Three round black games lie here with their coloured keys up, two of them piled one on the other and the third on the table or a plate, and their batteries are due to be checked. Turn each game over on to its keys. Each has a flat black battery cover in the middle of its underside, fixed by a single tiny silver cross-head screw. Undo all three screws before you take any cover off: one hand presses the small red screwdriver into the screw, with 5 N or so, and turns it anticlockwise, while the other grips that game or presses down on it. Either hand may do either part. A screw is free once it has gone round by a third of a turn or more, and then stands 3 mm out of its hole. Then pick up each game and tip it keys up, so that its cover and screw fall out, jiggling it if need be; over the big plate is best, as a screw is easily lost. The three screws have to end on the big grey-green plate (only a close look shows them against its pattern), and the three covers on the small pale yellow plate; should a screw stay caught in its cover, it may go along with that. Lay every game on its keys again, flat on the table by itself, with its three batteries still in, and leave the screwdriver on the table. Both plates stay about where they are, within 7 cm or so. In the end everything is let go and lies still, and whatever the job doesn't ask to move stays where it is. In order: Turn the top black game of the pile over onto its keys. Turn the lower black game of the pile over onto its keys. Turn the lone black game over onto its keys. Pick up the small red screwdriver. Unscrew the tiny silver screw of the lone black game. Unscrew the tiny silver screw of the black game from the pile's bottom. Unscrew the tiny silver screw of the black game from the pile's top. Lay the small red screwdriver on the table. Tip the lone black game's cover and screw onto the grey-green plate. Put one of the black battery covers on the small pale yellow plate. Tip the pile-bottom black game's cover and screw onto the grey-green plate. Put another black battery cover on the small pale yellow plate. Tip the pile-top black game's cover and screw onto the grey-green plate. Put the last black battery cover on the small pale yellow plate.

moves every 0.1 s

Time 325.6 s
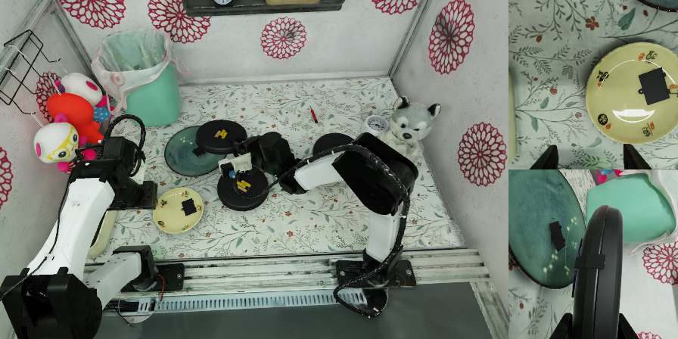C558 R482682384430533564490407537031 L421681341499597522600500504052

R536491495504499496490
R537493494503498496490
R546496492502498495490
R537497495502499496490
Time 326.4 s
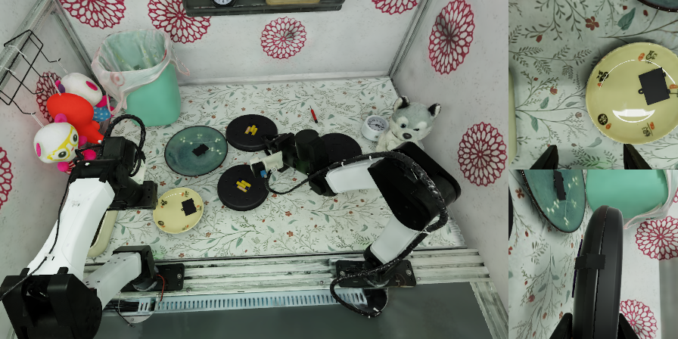C558 R505679385436533569484406530031 L421681341499597522600500504052

R535510492499500494490
R536516490499499493490
R543521488499499492490
R534516490499500494490
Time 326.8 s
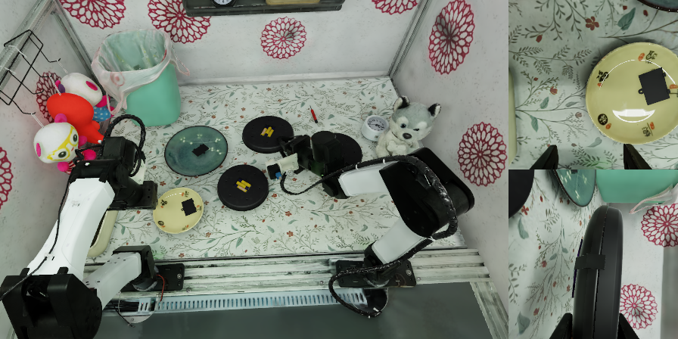C558 R517683385441536572480407530031 L421681341499597522600500504052

R526521490500498495490
R521527490500497496490
R523533489500496496490
R520530492500497496490
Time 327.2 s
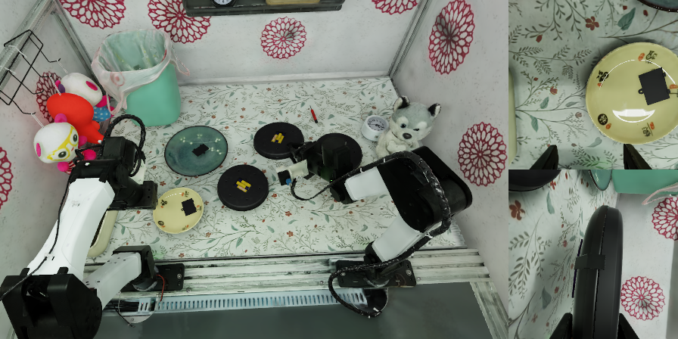C558 R523689384443538572476408530031 L421681341499597522600500504052

R513525492500497497490
R506518492502496499490
R505518492502496500490
R505519492
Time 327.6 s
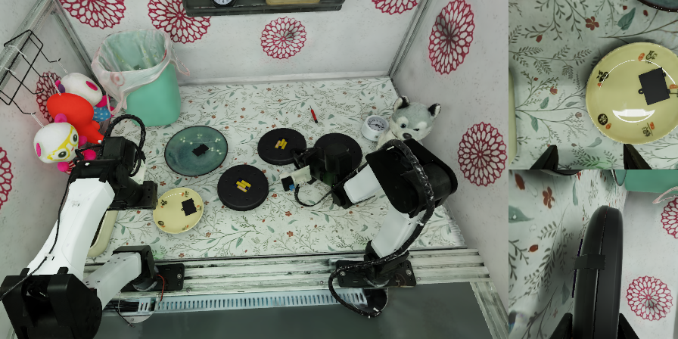C558 R526696384443540572473408529031 L421681341499597522600500504052

R504516492
R502511492
R503510492
R503509492
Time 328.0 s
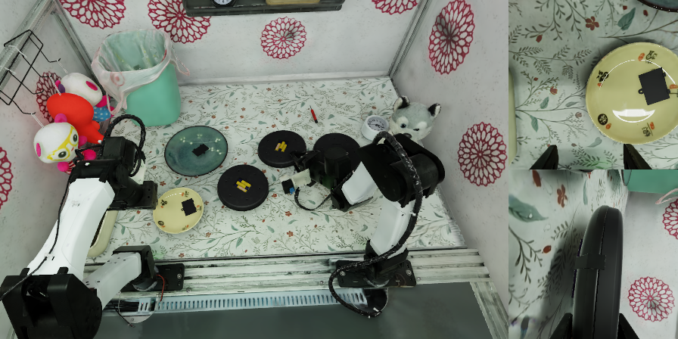C558 R527700384443538573473408528031 L421681341499597522600500504052

R503511491
R503512491498498500490
R504513491497498500490
R504512490497498500490
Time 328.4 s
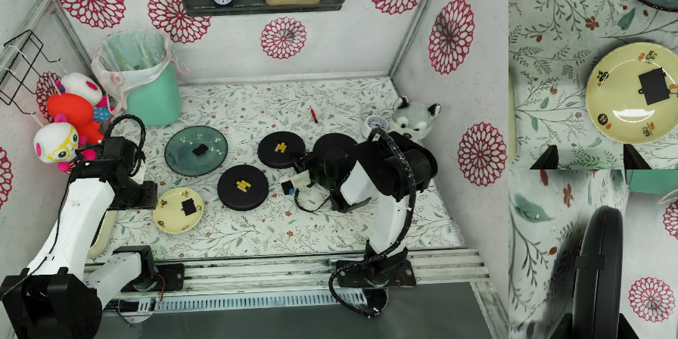C558 R527702385443538573473407527031 L421681341499597522600500504052

R504509490497498500490
R504507490497498500490
R504507490497498500490
R504508490496498500490
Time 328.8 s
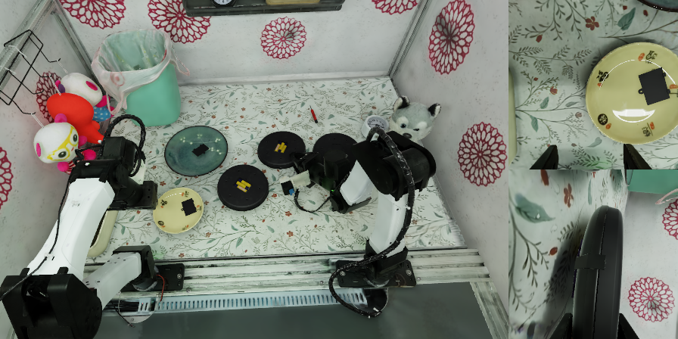C558 R527702384443537573473407526031 L421681341499597522600500504052

R504508490496498500490
R503507492497499500490
R501505494
R500504496
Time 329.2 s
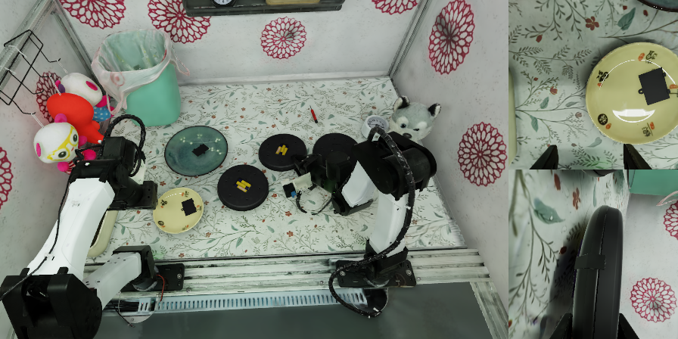C558 R527703383442538572474407527031 L421681341499597522600500504052

R500504497
R500504498
R500504498
R500504498
R500504498
R500504498
R500504498
R500503498
R501503499
R501503499
R501503499
R500503499
R500503499
R500503499
R501503499
R501503499
R501504499498500499525 L504500507499504501500
R500505499498500499525 L507500513498508501500
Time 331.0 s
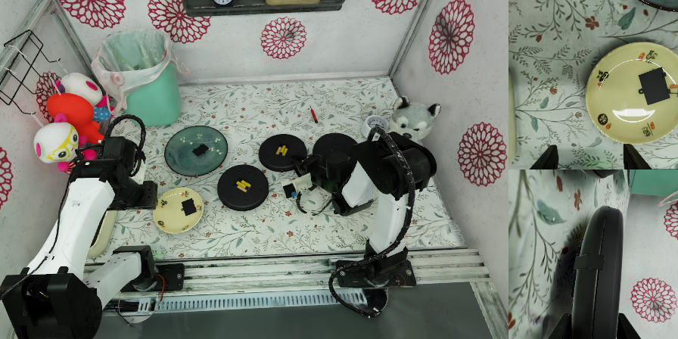C558 R528704382442539571473408528044 L421681341499598521600500503052

R500505499498500499522 L513499527498514502500
L517495540499518502500
R500499502 L516491540502516502500
R504499498 L516491542503516502500
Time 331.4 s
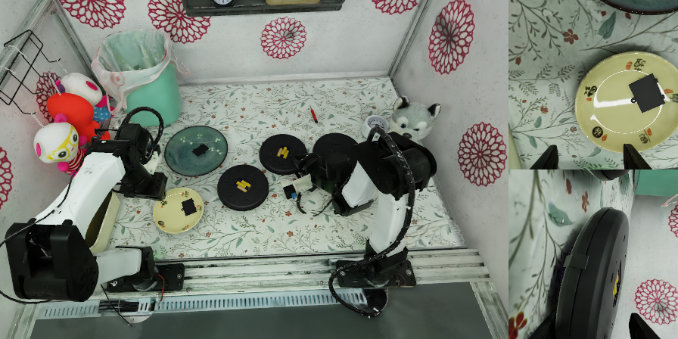C558 R528704382442540571473408529055 L425683349500599513599501488052

R507499494 L518490542503517502500
R509499491 L519492544502517502500
R511497489500500499500 L520494545500517502500
R513495489 L520494545500517502500
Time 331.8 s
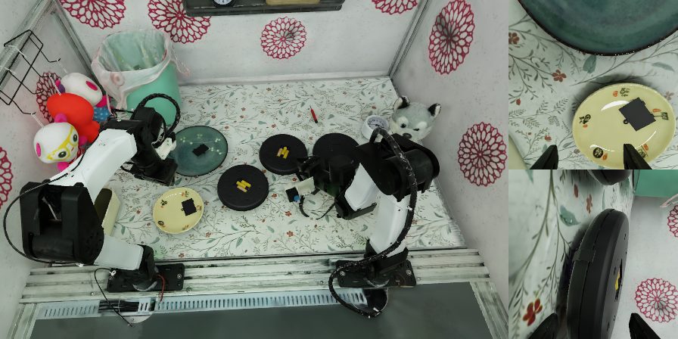C558 R530704378441540570473408530055 L430682362500599510596502472052

R513493488499500498500 L522493547500518502500
R509493493 L516495532500513501500
R506488497 L516497530499513501500
R504484499502500498500 L517499531498514502500
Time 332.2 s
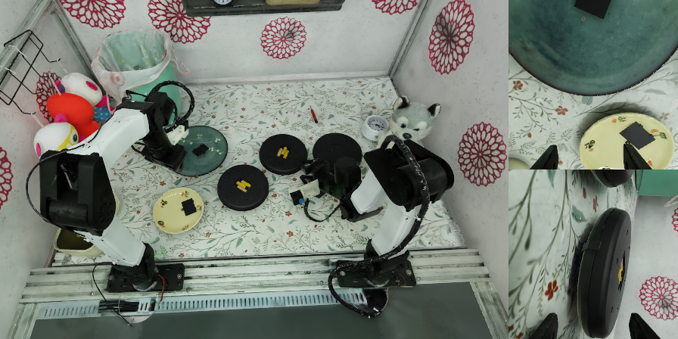C558 R532704375442543569473410533055 L434682372500600509592503461052

R505480498503500498500 L521500539497516502500
R504483499503500498500 L516501528497512502500
R505487499 L515504525497512502500
R506489498 L516507525496513502500
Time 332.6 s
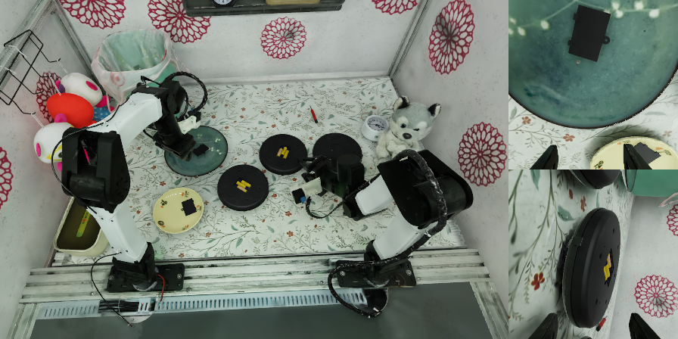C558 R533699374442543569472410533055 L440684385500600506586503449052

R507483498501500497500 L520511534495515502500
R505484500502500498500 L515510524496512502500
R507482500 L514513521495512502500
R511481500501500497500 L515513521495513502500
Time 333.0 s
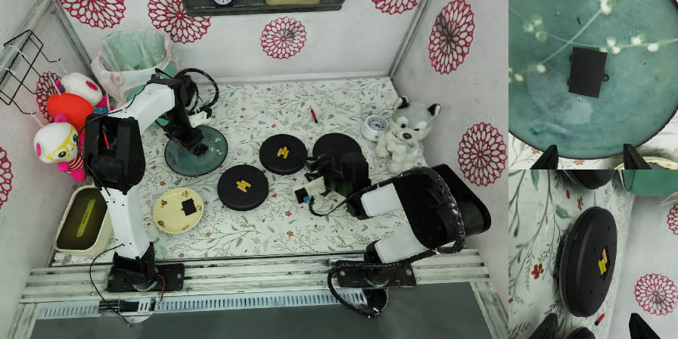C558 R535696372443545568472411535055 L444688395499600502579502439052

R511478502502500497500 L516513525496512501500
R516469503503500498500 L514514519496511502500
R522469501502501497500 L511512512495509502500
R532470499501503497500 L508505507497507501500
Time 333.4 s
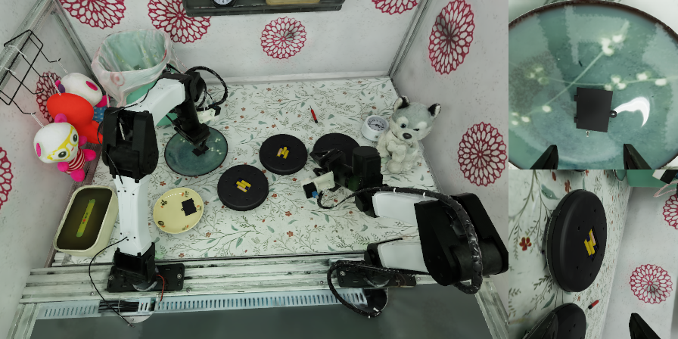C558 R542687372446545571472411535055 L448693403498600499574501432052

R535472497501503497500 L506502502498505501500
R533480496500502497500 L504501497498503501500
R534491495499503498500 L504500498
R535496495500504498500 L504500498
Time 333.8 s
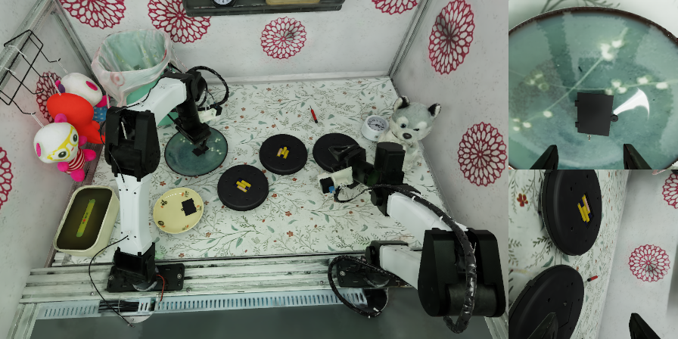C558 R554683372452546574475411539055 L448693403498600499572500431052

R539498495502505499500 L504500499
R525496497504502498500 L503501499
R522504496504501498500 L502501500
R521512496504500498500
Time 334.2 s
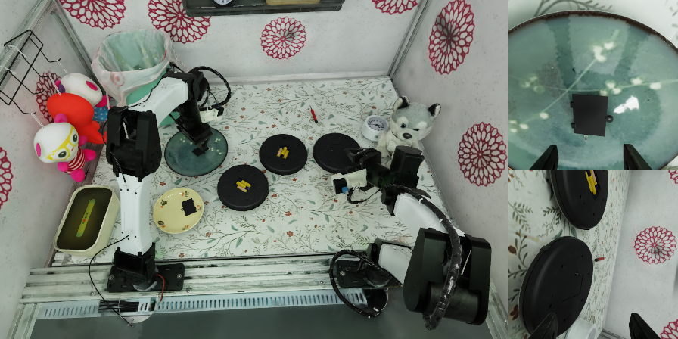C558 R564685370457547577478412542055 L449693403498600498571500430052

R526516497505502499500
R523509500507501498500
R514505503509499497500
R509501505510498496500
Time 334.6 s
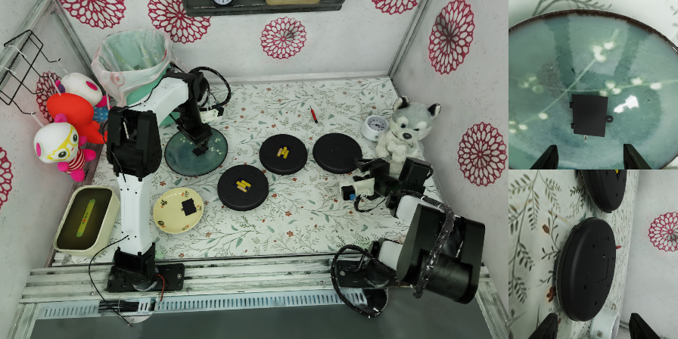C558 R571693368459548577483413546055 L449693402498600497571500430052

R506500506510498495500
R506498506509499495500
R505496506509499495500
R505496506509499496500
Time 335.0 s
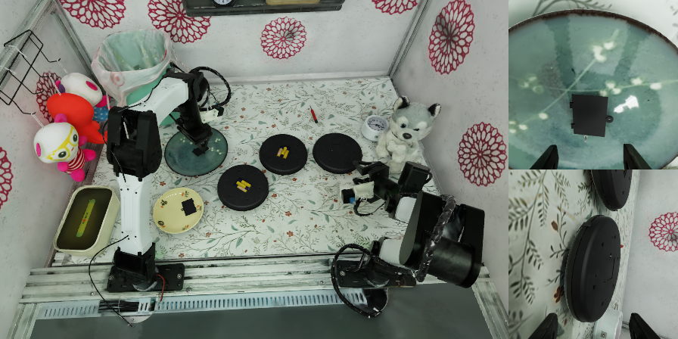C558 R572696368459547578482412544055 L449693402498600497571500430052

R504498506508499496500
R503498506507499496500
R503496506507499496500
R503496506507499496500
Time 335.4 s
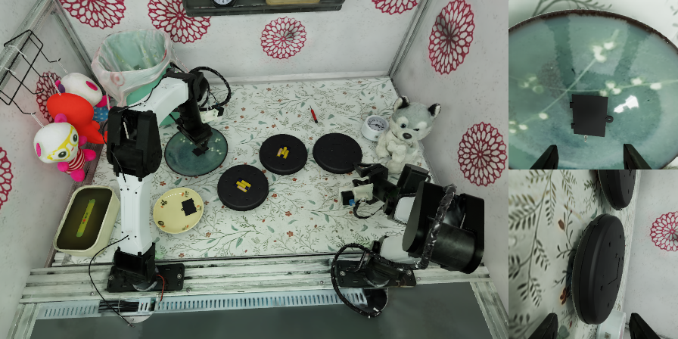C558 R572699368459546579483412543055 L449693403498600497571500430052

R503495505507499496500
R502494505506499496500
R503491505506499496500
R503492505506499496500
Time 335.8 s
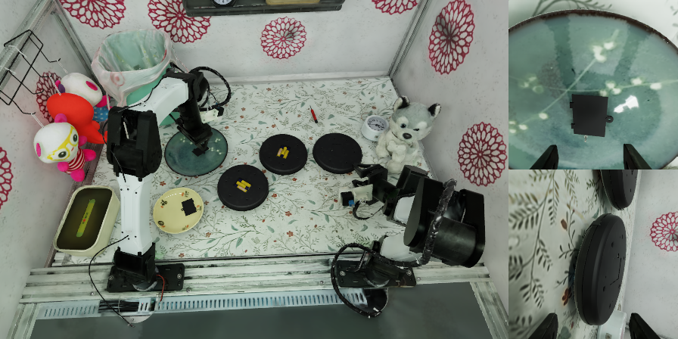C558 R572699368459546579482411543055 L449693403498600497571500430052

R503492505506499496500
R502492505506499497500
R502494503504499497500
R501496502503499498500
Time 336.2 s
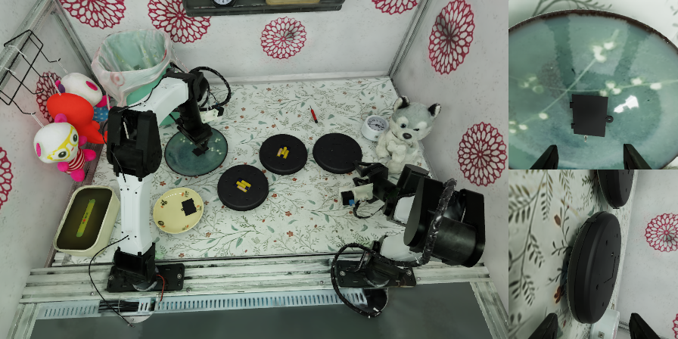C558 R572698369460544580480410539055 L449693403498600497571500430052

R501498501
R501498501
hold
hold
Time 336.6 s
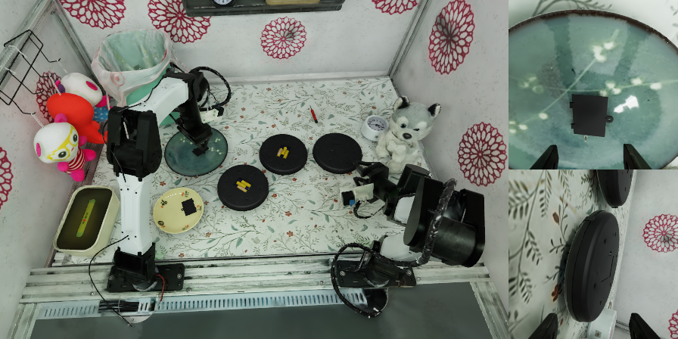C558 R573698369460543581479410537055 L449693402498600497571500430052

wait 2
R500501501 L499507499498501498500
R500502503 L497515498496501496500
R500505505 L497519497495502496500
R499505507501500501500 L498522496495502496500
R500505508 L497521496497501497500
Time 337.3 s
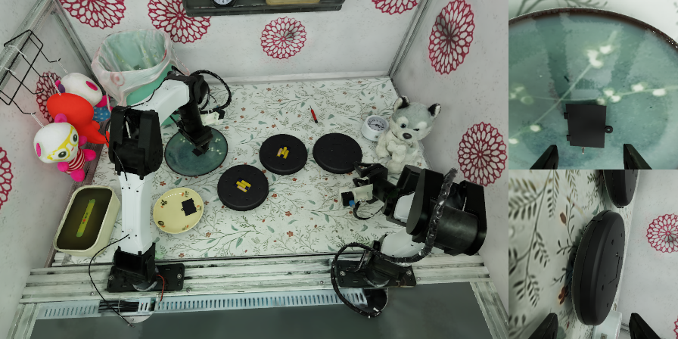C558 R573700370459544580479410539055 L449697402500600494570496428052

R500503510503501501500 L497519496498500497500
R500502510504501501500 L498517497
R499502511504501501500 L499516499
R498501512504501500500 L498513499
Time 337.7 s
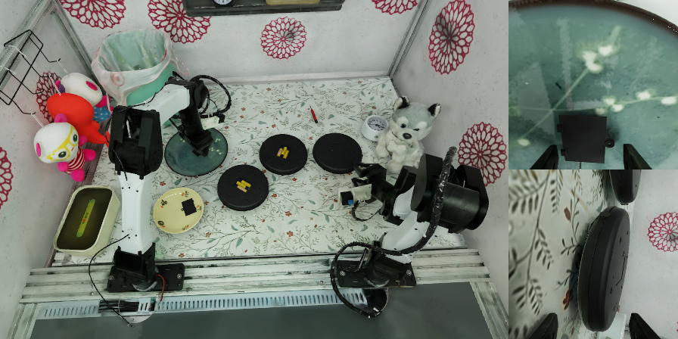C558 R573703372459543581481410538055 L449701402501600494570495428052

R496501513504501500500 L498510498
R495499517503501500500 L498508497
R496497519503502500500 L497507497
R497497518502503500500 L497506496
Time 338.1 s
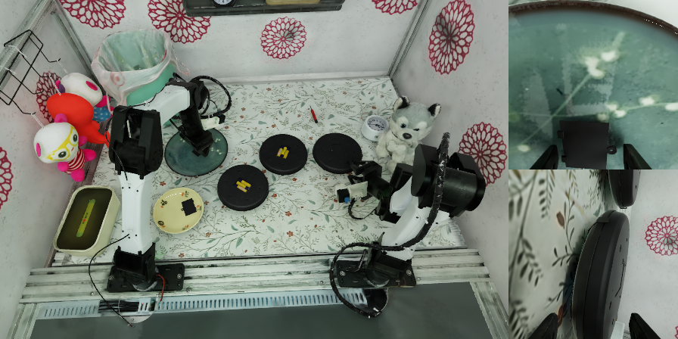C558 R571704376457540581480408535055 L449702402501600495570495428052

R498498514502503500500 L497506496
R498498512501503500500 L497505496
R498498512501503500500 L499503499
R498498512 L499503498
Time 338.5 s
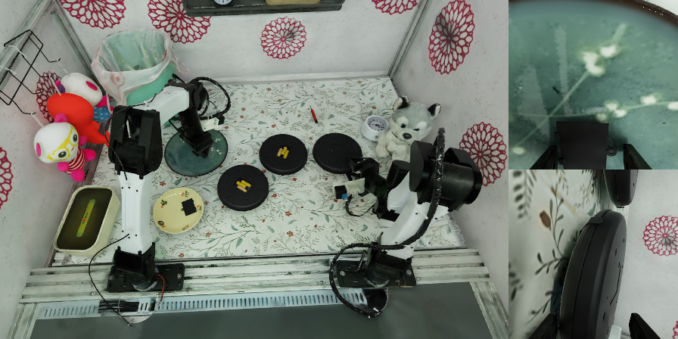C558 R570704379458539582480408534055 L449702402502600494570494428052

R498500512500503501500 L499503499
R498500510 L499503499
R499499508 L499503499
R500499506 L499503498
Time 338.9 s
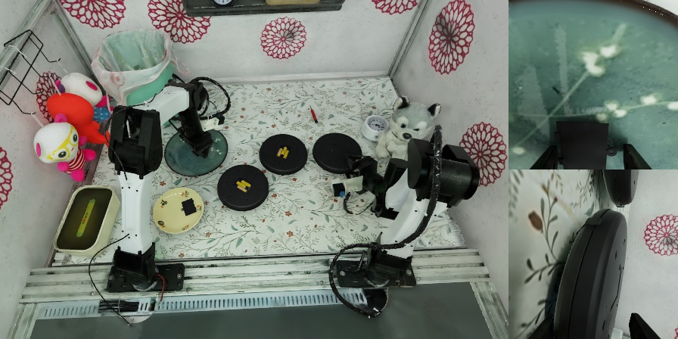C558 R569704380458540582481408535055 L449702402502600494570494428052

R501498505 L499503499
R500498505 L499503498
R500498504 L499503499
R500498504 L499503499
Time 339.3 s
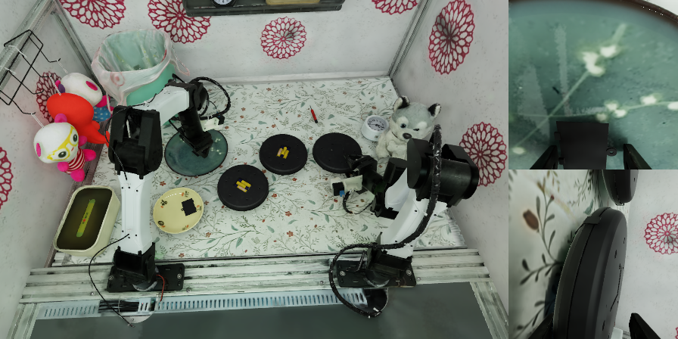C558 R569704381459540582481408535055 L449702402502600494570494428052

R500498503 L499503499
R501499502 L499503498
L499503499
L499503498
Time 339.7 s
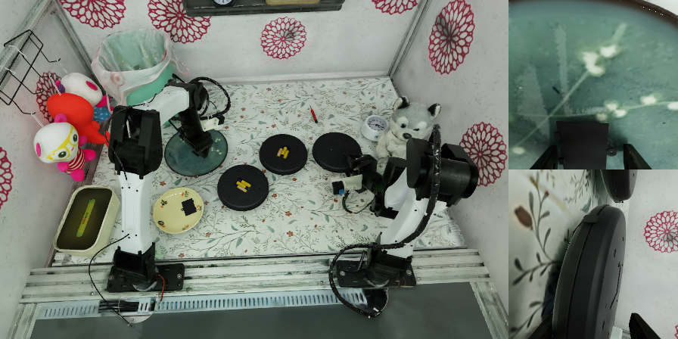C558 R569704382460539583482408535055 L449702402502600494570494428052

L499503499
L499503498
R499498501500500500460 L499503499499500500480
R499496501500500500460 L499503499499500500480
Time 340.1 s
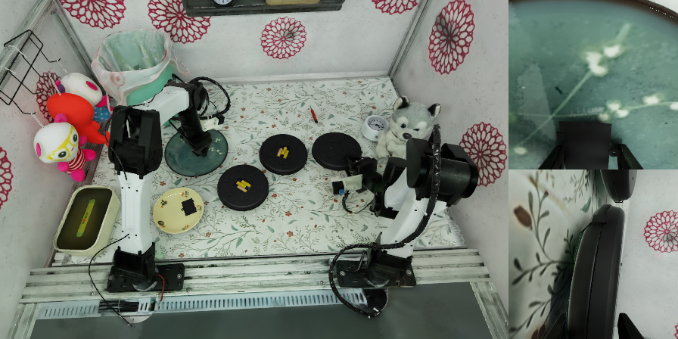C558 R569704382460539583482408534034 L449703402502600494570494429042

R499494502500500500464 L499503498499500500490
R499495501499500500470 L499502498499500500492
R498493501500500500470 L499502498499500500492
R498492502500500500470 L499502498499500501492
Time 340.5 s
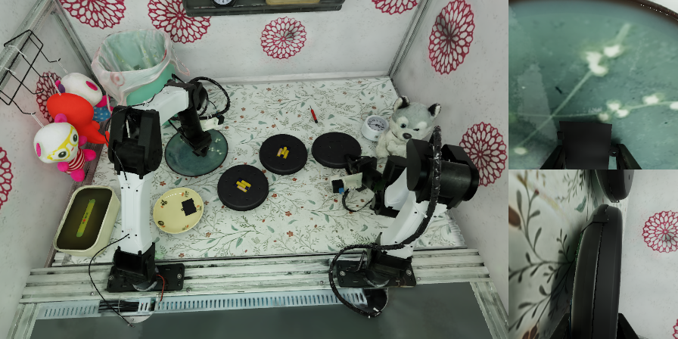C558 R569703382460539583482408535031 L449703402503600494570494429041

R499494501 L499502498
R499494501 L499502498
R499495501 L499502498
R499495501 L499502498
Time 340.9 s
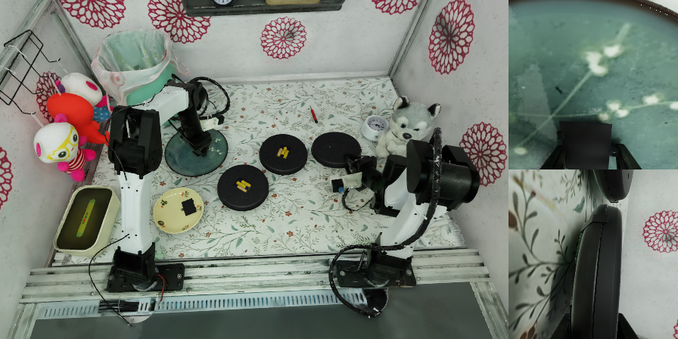C558 R569702383460539583482408535031 L449703402503600494570494429041

R499495501 L499502498
R499495501 L499502498
R499496501 L499502498
R500496501 L499502498
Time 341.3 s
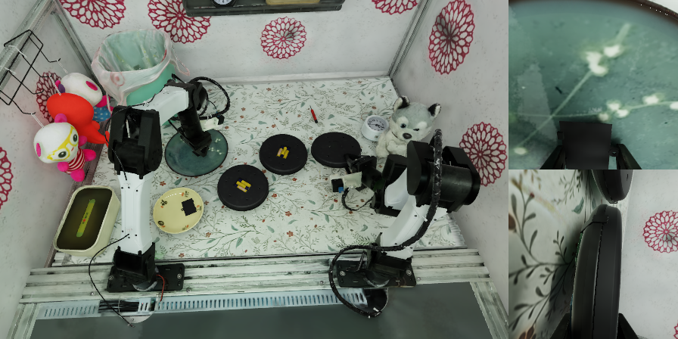C558 R568702383460540582482408536031 L449703402503600494570494429041

R500497501 L499502498
R500497501 L499502498
R500497501 L499502498
R500497501 L499502498
R500498501 L499502498
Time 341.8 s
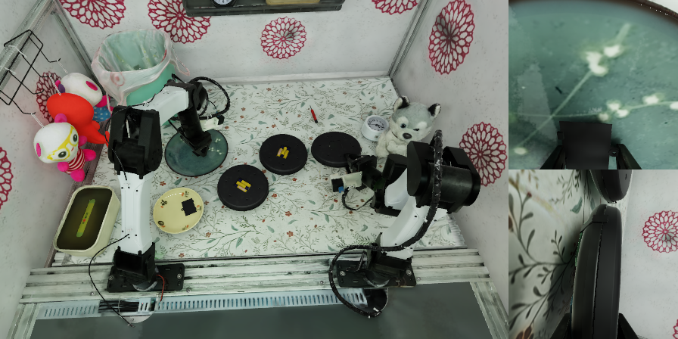C558 R568702383460540583482408535031 L449703402503600494570494429041

L499502498
L499502498
L499502498
L499498498
L499494498
L499491498
L499487498
L499483498
L500480500
